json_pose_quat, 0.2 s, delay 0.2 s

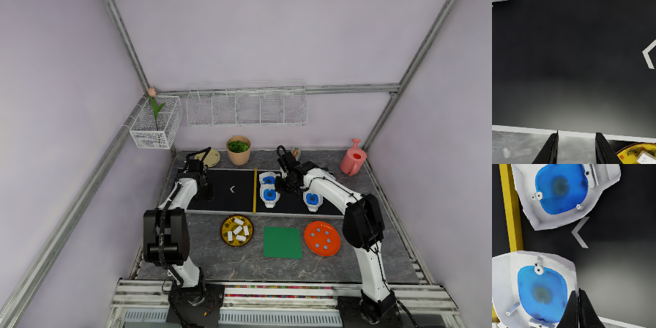R 420 1 96, 23 28 -93, 5 -96 -28, 2. L 362 330 100, 31 -4 -95, 17 -98 10, 32. Camera -100 89 894, 64 8 -76, 9 -100 -3
{"right": {"position": [0.420, 0.001, 0.096], "rotation": [0.144, -0.983, -0.008, -0.116], "gripper": 0.002}, "left": {"position": [0.362, 0.330, 0.100], "rotation": [0.036, 0.983, 0.093, 0.152], "gripper": 0.032}}

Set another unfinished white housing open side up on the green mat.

{"right": {"position": [0.326, -0.024, 0.112], "rotation": [0.110, -0.962, 0.207, -0.142], "gripper": 0.000}, "left": {"position": [0.270, 0.207, 0.098], "rotation": [0.012, 0.959, -0.284, 0.014], "gripper": 0.033}}
